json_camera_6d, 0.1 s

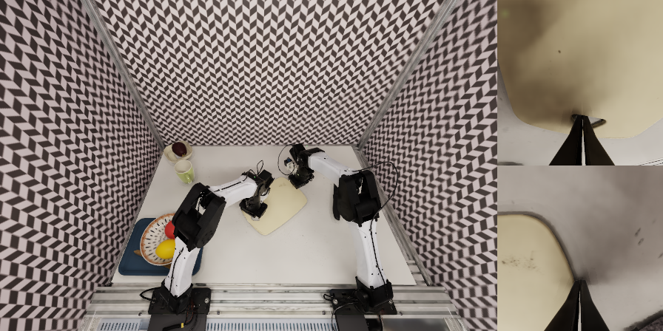R 242 97 923, 3 55 84, 87 -43 25, 0. L 23 218 827, 5 66 75, 82 40 -40, 0. Camera 794, -1 -63 -78
{"right": {"position": [0.242, 0.097, 0.923], "rotation": [-0.493, -0.719, 0.490, 0.869, -0.429, 0.246], "gripper": 0.000}, "left": {"position": [0.023, 0.218, 0.827], "rotation": [0.566, -0.635, 0.525, 0.823, 0.401, -0.403], "gripper": 0.000}}

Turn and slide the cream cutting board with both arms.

{"right": {"position": [0.220, 0.131, 0.898], "rotation": [-0.323, -0.729, 0.603, 0.946, -0.257, 0.197], "gripper": 0.000}, "left": {"position": [-0.016, 0.196, 0.854], "rotation": [0.521, -0.654, 0.549, 0.854, 0.397, -0.337], "gripper": 0.000}}
